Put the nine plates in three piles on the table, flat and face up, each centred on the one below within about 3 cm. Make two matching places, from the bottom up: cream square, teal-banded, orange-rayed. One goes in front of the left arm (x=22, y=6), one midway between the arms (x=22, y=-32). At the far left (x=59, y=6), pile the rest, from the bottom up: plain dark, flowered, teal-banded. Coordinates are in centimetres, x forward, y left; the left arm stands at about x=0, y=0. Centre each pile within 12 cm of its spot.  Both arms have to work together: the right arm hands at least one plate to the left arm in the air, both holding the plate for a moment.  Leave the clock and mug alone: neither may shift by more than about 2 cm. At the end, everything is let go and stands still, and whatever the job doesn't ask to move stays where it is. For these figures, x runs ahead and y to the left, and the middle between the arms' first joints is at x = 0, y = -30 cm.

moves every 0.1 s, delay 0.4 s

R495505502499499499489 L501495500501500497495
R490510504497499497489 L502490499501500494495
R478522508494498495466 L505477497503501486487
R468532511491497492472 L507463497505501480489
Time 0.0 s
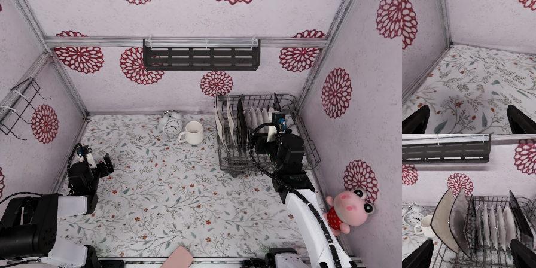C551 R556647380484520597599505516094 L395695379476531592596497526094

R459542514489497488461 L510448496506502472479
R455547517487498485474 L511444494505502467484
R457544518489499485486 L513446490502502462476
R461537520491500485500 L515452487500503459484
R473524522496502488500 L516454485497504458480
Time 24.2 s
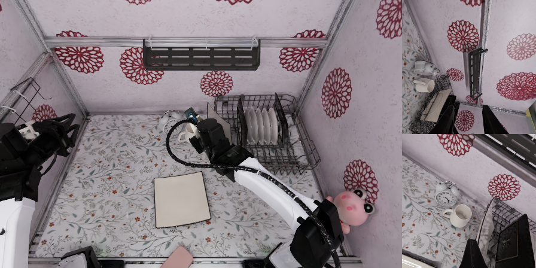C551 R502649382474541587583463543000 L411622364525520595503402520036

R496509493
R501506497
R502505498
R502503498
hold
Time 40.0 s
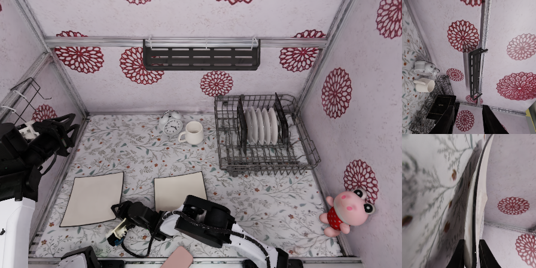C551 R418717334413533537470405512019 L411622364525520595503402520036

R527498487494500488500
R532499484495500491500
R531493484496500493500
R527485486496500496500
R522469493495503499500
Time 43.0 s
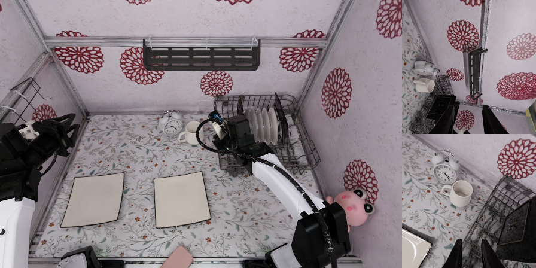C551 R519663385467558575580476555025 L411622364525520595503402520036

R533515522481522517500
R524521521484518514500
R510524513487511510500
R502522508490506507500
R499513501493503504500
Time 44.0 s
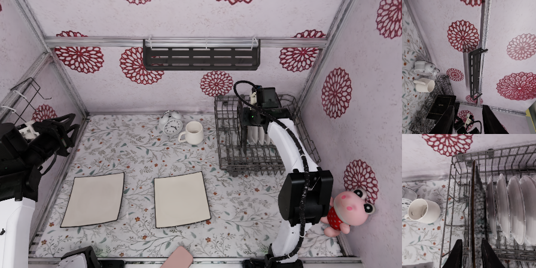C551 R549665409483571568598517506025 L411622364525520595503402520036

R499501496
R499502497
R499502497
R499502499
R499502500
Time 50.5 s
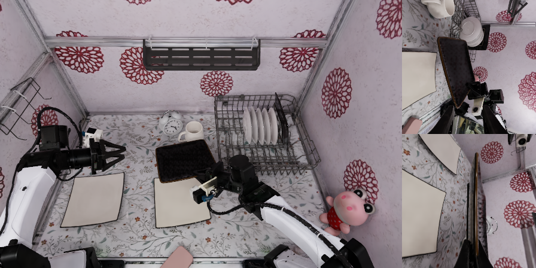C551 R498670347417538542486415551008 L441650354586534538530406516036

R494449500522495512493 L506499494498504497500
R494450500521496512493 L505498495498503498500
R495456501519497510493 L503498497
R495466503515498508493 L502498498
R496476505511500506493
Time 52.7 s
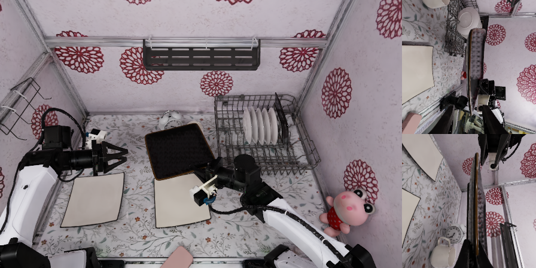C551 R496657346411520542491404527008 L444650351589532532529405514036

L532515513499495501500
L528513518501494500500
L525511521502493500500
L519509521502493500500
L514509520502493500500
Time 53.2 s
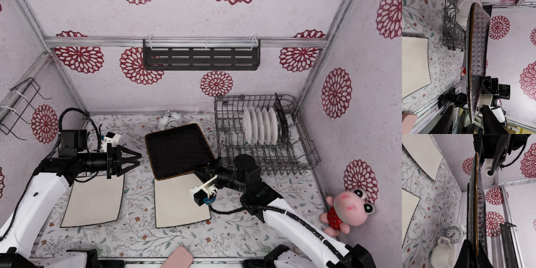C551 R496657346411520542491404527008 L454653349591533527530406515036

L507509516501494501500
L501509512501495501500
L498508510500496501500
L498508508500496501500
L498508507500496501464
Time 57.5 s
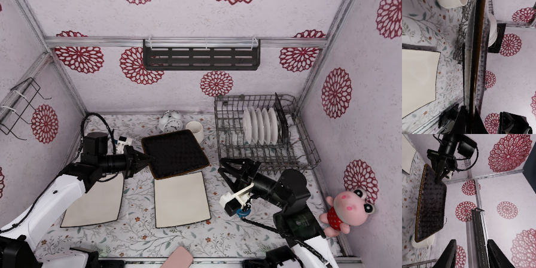C551 R519635336416501555509402516037 L460667359582541539533409526007

R551556551451531518495 L444480547514476487493
R554555551452532518495 L444479547515476487493
R555556550453533519500 L443479549516476489493
R556556549454533520500 L442480550517475492493
R557559547455534521500 L445485552516476497493
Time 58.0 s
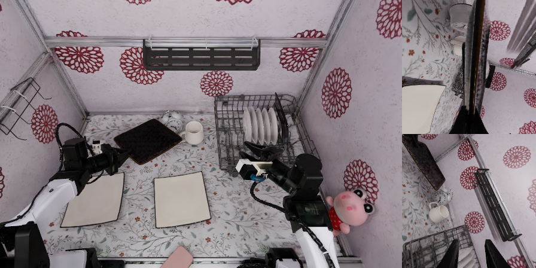C551 R537635352436512576535417543032 L435674373565537566515408537007

R558561544456534521500 L447490554515476501493
R558559542458535522500 L451495558513478506493
R558561541458535522500 L453495562513479509493
R558565539458536523500 L457493561514481511493
R557569537459536523500 L461493559515483513493
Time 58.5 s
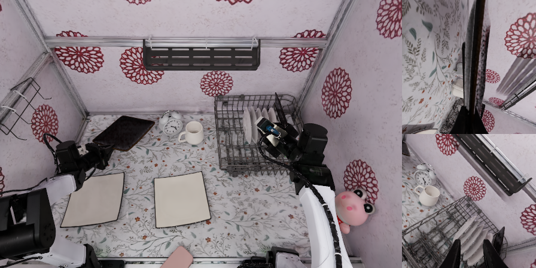C551 R556638376460529587567444549029 L412688389539538584497410543007

R553573534461534522500 L471490549517487511493
R550577531462533521500 L478488542518491509493
R541580524465528518500 L488487529516494505493
R533582518468523516500 L496488522514497502493
R522579506472517512500 L500484516512498499493
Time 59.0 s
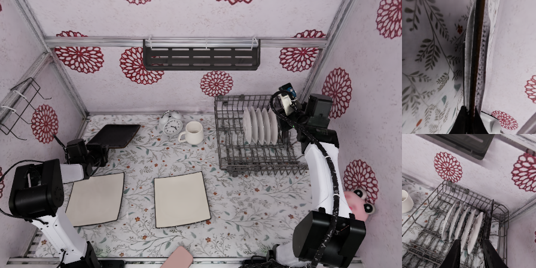C551 R575640399483544588592474530029 L396709404512551585497415552007

R515573499475513509500 L502481514511499498493
R511564491477509506500 L504480512509500497493
R508556487479507505500 L504480512509500497493
R507554485480506504500 L504480512509500497493
R506555484480505504500 L504480512509500497493
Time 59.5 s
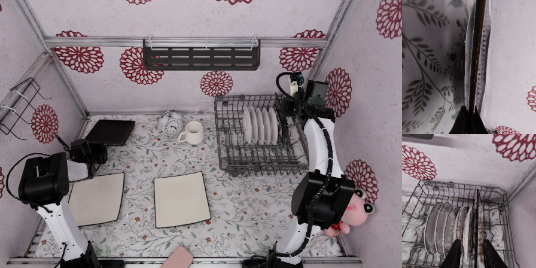C551 R586650415495556583599494510029 L391713410503546589502411546007

R505555484480505504500 L503480511509500497493
R505555484480504503500 L502480510509500498493
R504553484480504503500 L501480509508500499493
R502547484482503503500 L501481508508501500493
R501534486486502503500 L500481508507501501493
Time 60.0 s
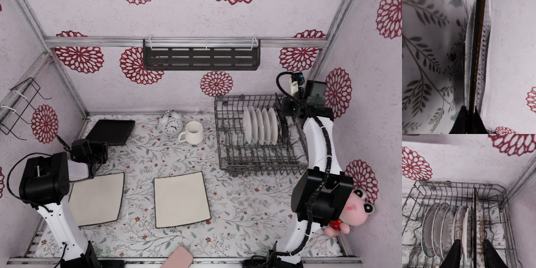C551 R588651416497557582600496507029 L391713410502545589501411545007

R500517488492501502500 L500482507507501502493
R500505493496500501500 L500484506506501502493
R500500496 L500488504505501502493
R499497498 L500492502503501501493
R499495500 L500495501
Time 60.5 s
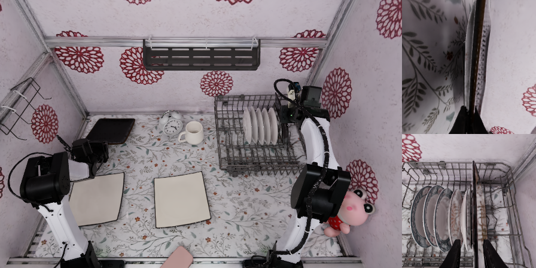C551 R589663414498568573600499504029 L391712411503544590498410544007

R499494501 L500497500
R499494501 L500498500
R500494501 L499498500
R499494501 L499498500
R499494501
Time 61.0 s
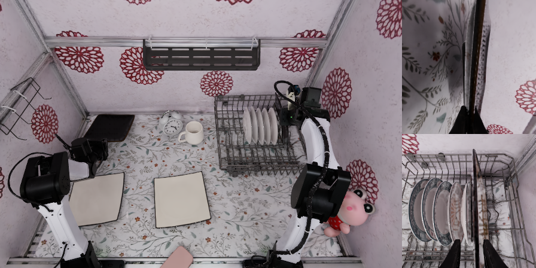C551 R589666412498571570600500503029 L392709413503539592499408539007

R500494501
R500495501
R499495501
R499495501
R500495501
R502502504504499501500 L499505500
R504509508505498502500 L499512500
R503520516505498502500 L499522500
R501529522503498502500 L499532499
R498531525 L499536498
R497536524 L499536497497500499493
R497532516497499502500 L500525497
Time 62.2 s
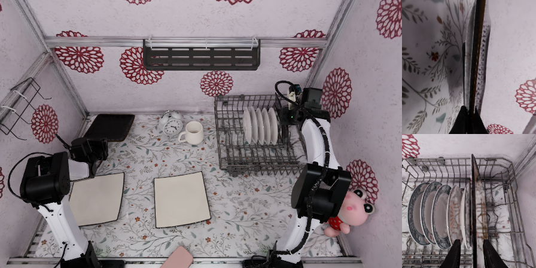C551 R590666413497569573600500503029 L392709413503538592500407538007

R497521510 L500515498
R496511507 L501513497499500499514
R496510506 L500513497499500499511
R495510505 L500516496498499499508
R495512505 L501530491491499498500
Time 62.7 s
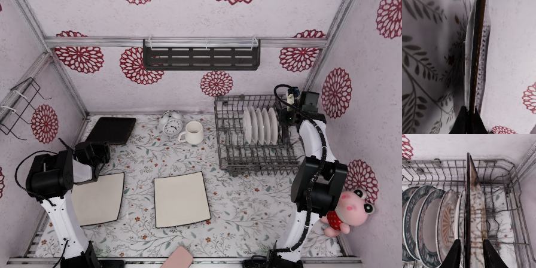C551 R591673419497567574600500504029 L392716414503538593500407538007

R495512504 L502540487487499497500
R496510503 L501542486486499496500
R498505501 L502539487486499496500
L502532488488499497500
L502521491491499498500
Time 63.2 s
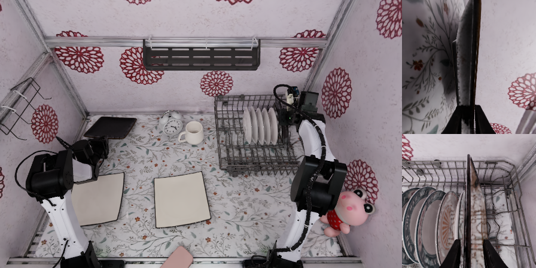C551 R591673420496567575600500504029 L391708417503527596503404527018

L500512494495499499500
L500506497497499499500
L500503498
hold
hold
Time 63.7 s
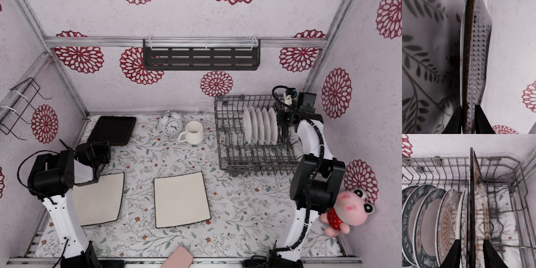C551 R590676421495568574600502505029 L392717414504536593500407536018

hold
L499497501
L499497501
L499498501
L500497501
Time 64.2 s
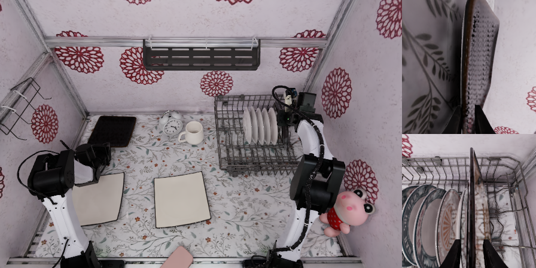C551 R590675421495568574600502505029 L392719413503539592500408539018

L500498501
L500498501
R500500500500500500472 L500497501
R500500500500500500472 L500498501
R500500500500500501490 L500498501
R499501501500500499494 L499498501
R499501501500500499494 L499498501
R499501501500500500494 L499498501
R498493498502500500494 L500499497498500500500
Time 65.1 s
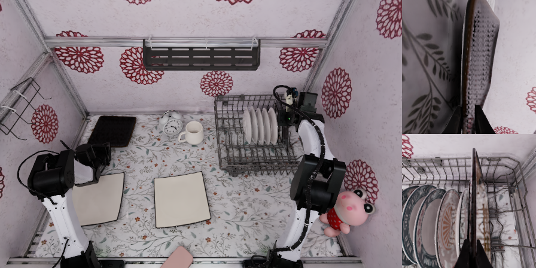C551 R591675420495567574600503505008 L392719413503539592499408539018

R497486496503499500494 L500500494495500500500
R494473492506498500494 L500501486491500501500
R491461487509497500494 L500502479487501501500
R488447479513496500494 L500499470487501501500
R485432473516495500494 L500498466488501501500
R482415467519494501494 L500491468491502500500
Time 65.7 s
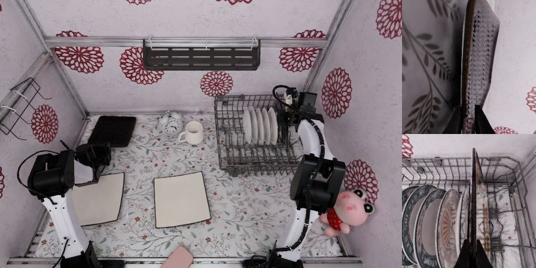C551 R590675420495568574600502505008 L392719413503540592499408540018

R480398466524492501494 L502489472491503500500
R479386463526492499494 L510482472491508499504
R481381462528492497494 L519477469490513499500
R476392460531489487494 L532471460490521498508
R472406458533486477494 L541470453490528498506
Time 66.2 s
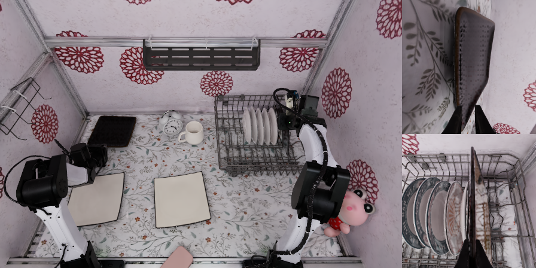C551 R588671412494567574600503505007 L391711405502544590500410544018

R462429459534480472494 L549475446489533497508
R454443465535476469494 L554479442488535497506
R445452471537471471494 L558482440488537496507
R437456472537467473494 L559480439489537495500
R428460471536463476494 L558474440492537494500
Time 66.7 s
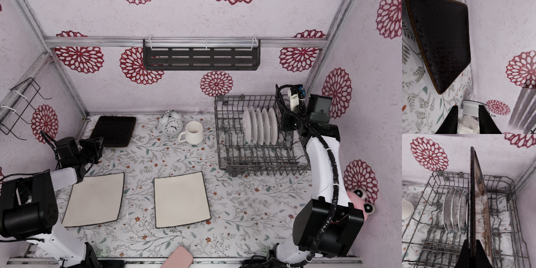C551 R579648395490556583599495515007 L398690397517541590510409540028

R423463470535460478494 L558468440494537494500
R427461469538461479494 L559466439495537493500
R431462469539463481494 L558464438495537493500
R435460468542465481494 L558466438496536492500
R437453469546466483494 L555467438496534492500
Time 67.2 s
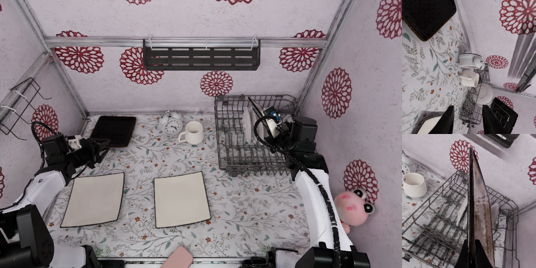C551 R560651381477544587583462542008 L415674380551541576525409533035

R439448470549466484494 L547472443495529492500
R439447470550466486494 L540475448495525492500
R439450469550466488494 L529483458494519493500
R440453467549467490494 L522489465493515493500
R443455468547468493494 L515494473493510494500
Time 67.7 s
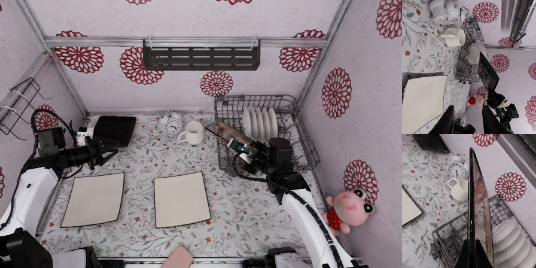C551 R533662367446542573548444568007 L433656364577536552533407516035

R446455470546470495494 L511497479493507495500
R455454477543474499494 L508499483493505495500
R461455483540478501494 L507498485494504496500
R472455490535484504494 L506498486494504496500
R480454495532488506494 L506498486494504496500
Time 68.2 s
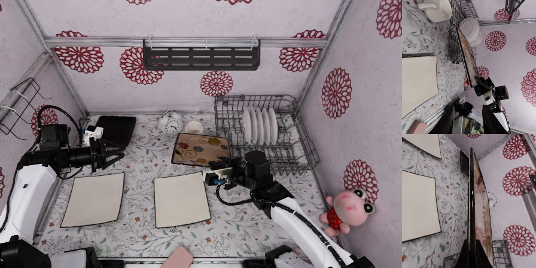C551 R510667353424538553505423563007 L441650355586533538532406510035

R488452500528492509494 L505498488495503496500
R492450503526494510494 L504499491495502497500
R493449504524496511494 L503501493496501498500
R494450504523496511494 L501501496497501499500
R494450504522496512494 L500501498
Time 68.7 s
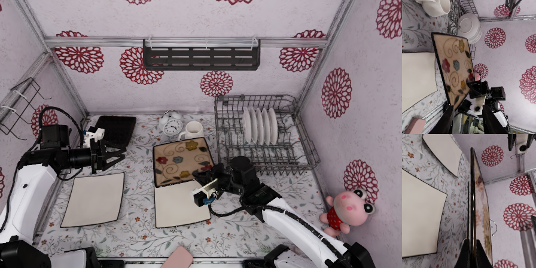C551 R498670345416537540484414548007 L442650353588532535531405511035

R494450504522496512494
R494451504521497512494
R495455503519497511494 L499501502
R496460503516498510494 L499501502
R497466503513499508494 L499501502
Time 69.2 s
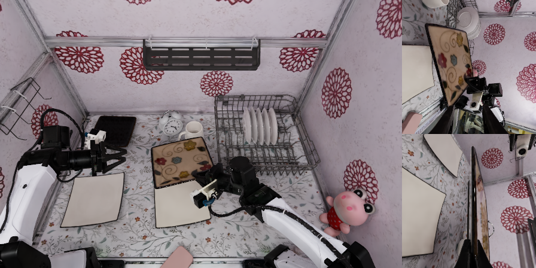C551 R498669345416536540483412544007 L443649351589532532529405513035

R497474504510500506494 L499501502
R499482505507501505494
R499487505505501503494
R500490504503501502494
R500494503
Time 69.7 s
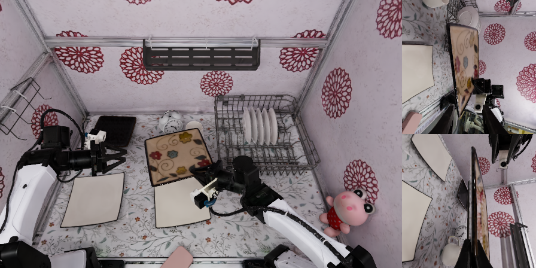C551 R496661345412526540488406533007 L443649351589532532529405513035

R500497503
R500497503
R500497503
R500498502
R500499502
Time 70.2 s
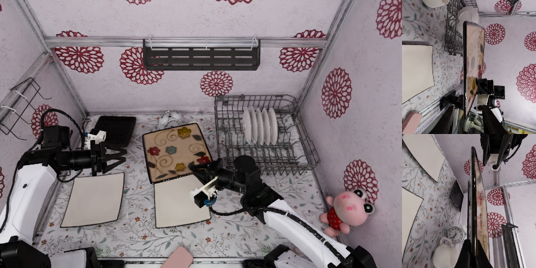C551 R496658345411521541490404528007 L443650351589532532529405514035

R501501502
R501502501
R500502501
R500503501
R500502501
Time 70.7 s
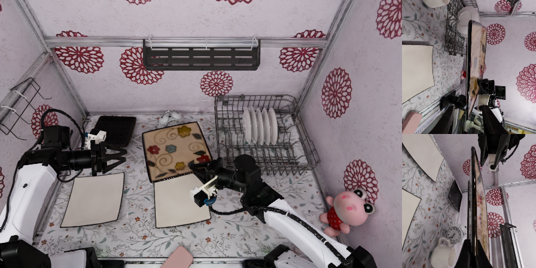C551 R496657346411520541491404527007 L443650351589532532529405514035

R500502501
R500502501
R500503500
R500503500
R500503500
R500503500
R500503500
R500503499
R500502499
hold
L506502502
L512505505500502500500
L524510509499504499500
L533517512498505499500
L536521515497504499500
L534519518497502499500
